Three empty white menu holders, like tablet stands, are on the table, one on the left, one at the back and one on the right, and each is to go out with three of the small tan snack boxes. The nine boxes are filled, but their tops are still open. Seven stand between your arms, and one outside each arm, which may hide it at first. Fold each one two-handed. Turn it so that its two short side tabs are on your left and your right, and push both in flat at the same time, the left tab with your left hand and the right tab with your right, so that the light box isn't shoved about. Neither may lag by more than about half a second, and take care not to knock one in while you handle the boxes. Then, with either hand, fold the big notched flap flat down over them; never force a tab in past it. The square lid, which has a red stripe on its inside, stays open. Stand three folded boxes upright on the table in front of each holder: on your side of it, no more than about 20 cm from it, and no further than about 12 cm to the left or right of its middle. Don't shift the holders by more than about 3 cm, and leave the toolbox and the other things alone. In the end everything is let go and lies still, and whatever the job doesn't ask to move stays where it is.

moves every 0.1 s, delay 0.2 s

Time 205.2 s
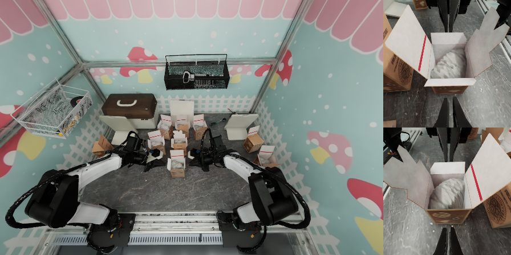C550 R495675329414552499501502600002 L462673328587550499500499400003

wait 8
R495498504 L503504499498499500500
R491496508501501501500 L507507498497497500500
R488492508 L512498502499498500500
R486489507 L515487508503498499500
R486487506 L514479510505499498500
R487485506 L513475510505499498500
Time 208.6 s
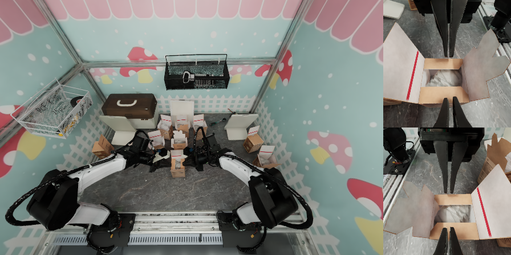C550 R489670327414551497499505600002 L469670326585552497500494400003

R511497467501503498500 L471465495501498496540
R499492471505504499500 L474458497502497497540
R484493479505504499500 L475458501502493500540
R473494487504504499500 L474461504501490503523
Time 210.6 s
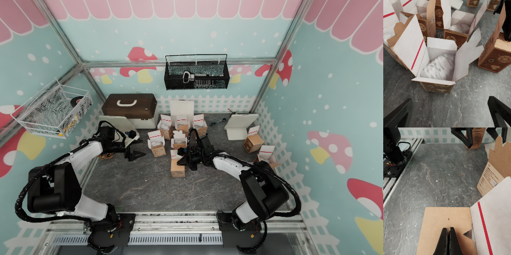C550 R480673329413549496497503600002 L430668352582550528537492407093

R525488488501499502500 L498504515511507488500
R523495489 L499500513510505491500
R521500497503498507518 L500498512509503493500
R518500507506497512518 L502496510508503495500
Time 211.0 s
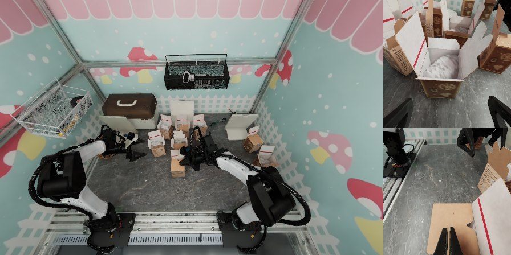C550 R484669327413549496497504600002 L430673355589538525530493405093

R515499510507498512510 L502497509506503495500
R510502508506499510540 L502500507504502496500
R505507505503499508540 L501498507504502496500
R505513503500500506540 L501496506505502497500
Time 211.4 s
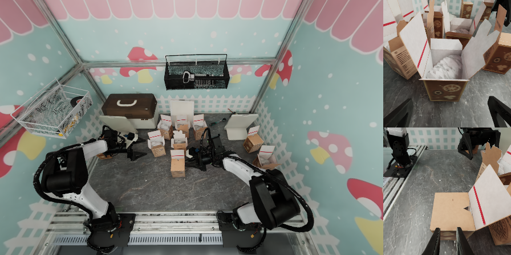C550 R491669327409541497498501600028 L430674356590535525528495404093

R506513506499501504535 L502497505503502497500
R505510505499501503526 L502497505503502497500
R504508505499502503509 L502497506504502497500
R505509504498502503500 L502497506504502497500
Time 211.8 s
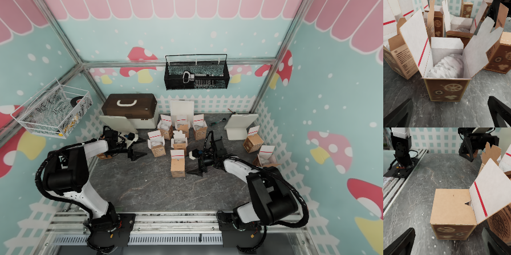C550 R492672327407536497497500600088 L430675357591534525528495404093

R505511504497502503500 L502497506504502497500
R504509506497502502500 L502496505503502497500
R503507505 L502496505503501497500
R501504504 L502495505503501497500
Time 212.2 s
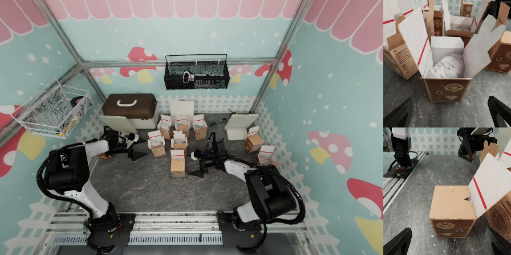C550 R494674327406533498498501600092 L431676357591534524527495404093

R501504503 L501495505503501497500
R501505503 L501495503502501497500
R502505503 L501496503502501498500
R502504502 L500497502
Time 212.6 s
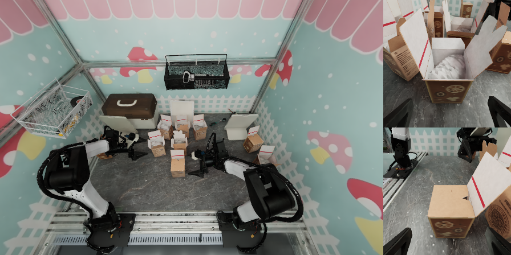C550 R494674328405532498498501600092 L431675358591533524527497404093

R501502502 L500498502
hold
hold
hold
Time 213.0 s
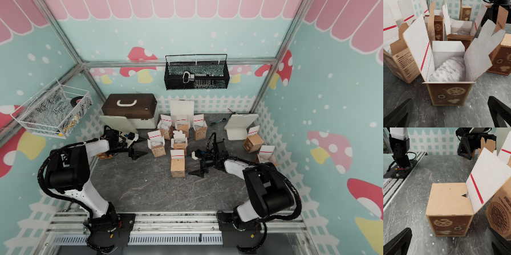C550 R494675328405532498499503600092 L431674358592531524526497404093

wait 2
R489506506504501500500 L508510507501498501500
R478512511507503500500 L516519514503497503500
R471520508506503499500 L525527513501497502500
R468522504504502499500 L527531511499497502500
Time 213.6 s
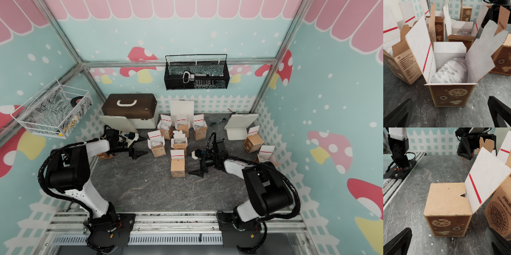C550 R493676329405532499499502600092 L432675360592530525526500403093

R474518504503503500500 L522526509498496502500
R479514504503503500500 L518521508499496502500
R486509503503503500494 L511514506499496502493
R490505503503502500494 L506512504499496502493
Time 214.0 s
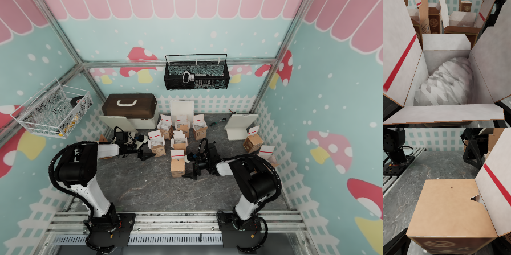C550 R484684328406533497498503600092 L442683361593530522524498403093

R495500504502502500488 L501506503499497502488
R498498504500501500491 L499502502499498501492
R499499503500501500489 L499502501499499501490
R498499503501501500493 L499502501499499501494
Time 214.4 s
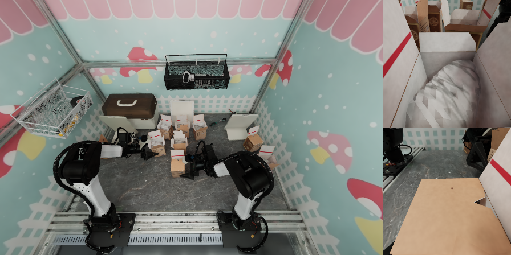C550 R482686328406533498498503600081 L445685362593530523525498403081

R497499502501500500492 L499503501499499501492
R497499502501500500495 L499503501499499501495
R498499502501500500491 L499503500499499501491
R498499503501500500493 L499503500499499501493
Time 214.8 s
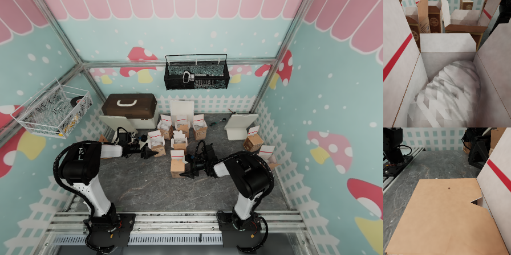C550 R482686328406533498499503600070 L445684362593530523525499403071

R498499503501500500493 L499503500499499501494
R499499502501500500493 L499503500499499501494
L499503500499499501504
R501500499499500499490 L499503498497499501500
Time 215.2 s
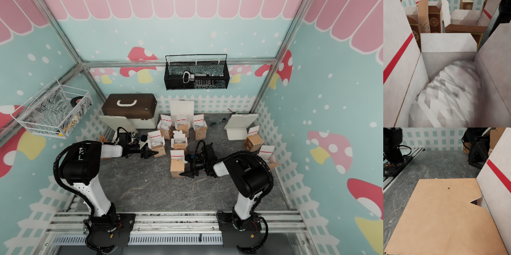C550 R482686328406533498499503600070 L445684362593530523525499403069

R502500497497500498490 L499502496496499501500
R500489500499500499490 L499491499497499501500
R499479502500501500504 L499480502499499501500
R500475501501501500490 L499477501
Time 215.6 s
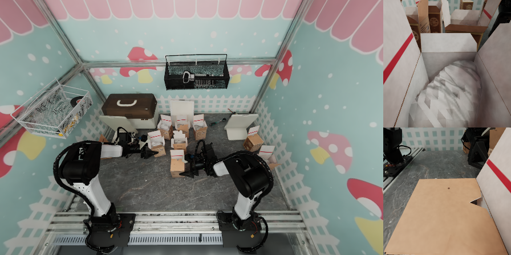C550 R482686329406533497499504600070 L445684362593530523525498403069

R500472500504500501493 L499475499
R499478499504499502493 L500476500503500500500
R499485499503499502493 L501477502505500499500
R499490499 L501478503506501499500
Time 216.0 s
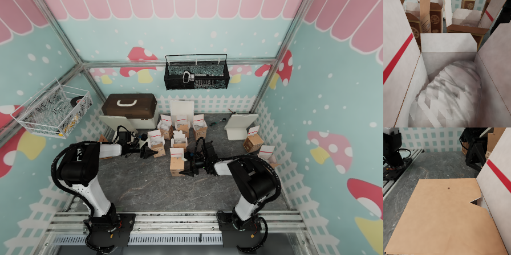C550 R482682329406534498500505600070 L444683361592533523526493404069

R499490499503499502490 L501478503507501498500
R499490499503499502490 L501478503507501498500
R499490499503499502490 L502478503507501498500
R499490499503499502504 L502480503507501498500
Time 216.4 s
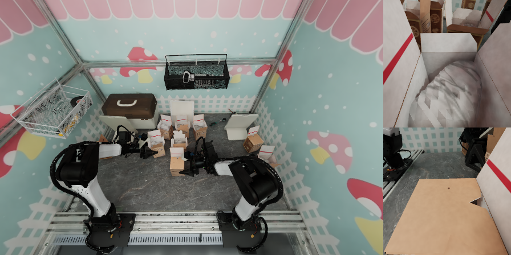C550 R482681329406534498500505600070 L444683361591534523527492404069

R499491499503499501500 L502486502505501498500
R499495499502499501490 L501492501503501498500
R500498499 L501497500
L501498499
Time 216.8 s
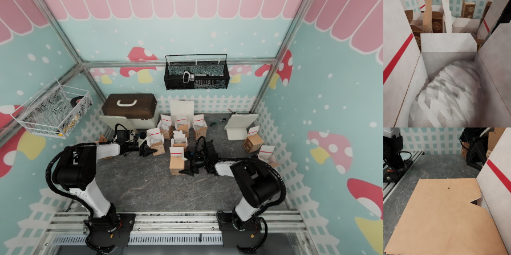C550 R482679329406533499500503600070 L444679362591532525527497404069

R500500500500500500504
hold
R500500500500500500490
hold
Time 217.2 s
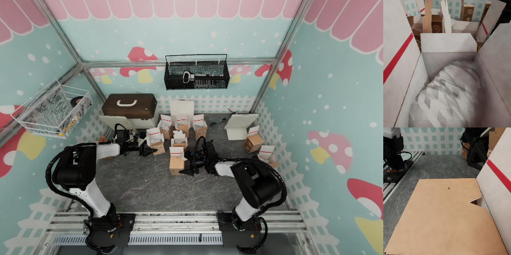C550 R482679329406533499499503600070 L444678362592531524526498404069

hold
hold
R507501503501506500504 L502503488498502500500
R513502506501513500500 L504505476497504500500
R526502508501519500490 L508504465497505500500
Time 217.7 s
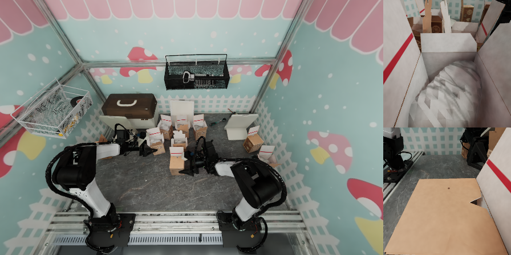C550 R482678329406533499500503600070 L444678362592530524526498403069

R534501511500524500490 L512503459498506499500
R541498518501526500490 L514500460500507500500
R542497519501526500504 L515499463502506500500
R542498521501525500500 L515499465502506500500
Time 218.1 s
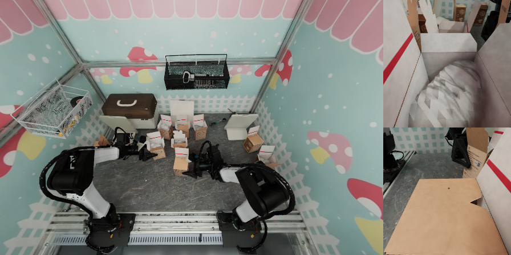C550 R489679328407534512514503599070 L447678353593530520522496403069

R543499521501525500490 L516502464501505500500
R543500523500525500490 L518503468500505501500
R543500524501525500490 L521503470500505501500
R543500526501525500504 L526502480501506501500
